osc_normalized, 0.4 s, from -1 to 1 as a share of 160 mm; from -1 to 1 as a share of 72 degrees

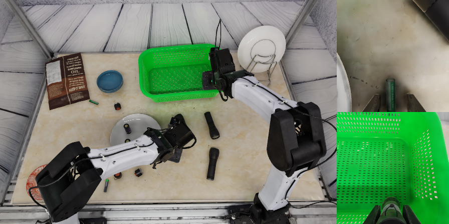R 497 -214 114, 65 0 -76, 0 -100 1, 27. L 249 -24 17, 31 -12 -94, -36 -93 0, 29. Camera -24 -5 800, 49 -3 -87, -8 -100 -1

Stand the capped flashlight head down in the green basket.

[-0.003, -0.001, -0.042, -0.006, 0.012, 0.000, 1.00, -0.001, -0.003, 0.002, 0.002, 0.001, 0.000, 0.64]
